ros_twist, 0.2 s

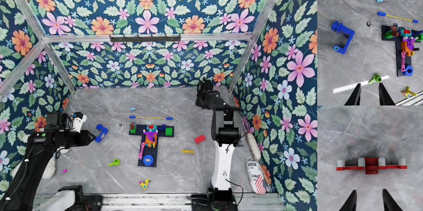R 545 -348 52, 47 -19 -87, -38 -93 -1, 39. L 248 261 180, 45 -36 -82, -11 -93 35, 27. Camera -119 -67 883, 62 1 -78, 0 -100 -1

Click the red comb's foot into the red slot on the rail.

right_twist: {linear: {x: 0.000, y: 0.000, z: 0.000}, angular: {x: 0.00, y: 0.00, z: 0.00}}
right_gripper: {position: 0.039}
left_twist: {linear: {x: 0.001, y: 0.000, z: -0.001}, angular: {x: 0.02, y: 0.00, z: 0.02}}
left_gripper: {position: 0.028}
